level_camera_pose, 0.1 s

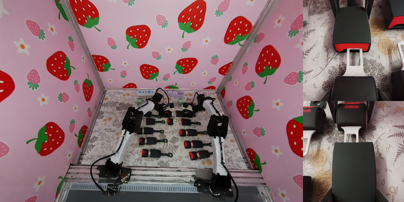R 265 884 576, -75 66 3, 4 0 100, 47. L 135 885 577, 72 69 -2, -4 2 -100, 53. Camera 903, -1 78 63, 100 1 0
R566721394425566503504500600047 L534721394572569498496502400053

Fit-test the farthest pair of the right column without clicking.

R566721394425566503504500600036 L536724394569572497497499400040
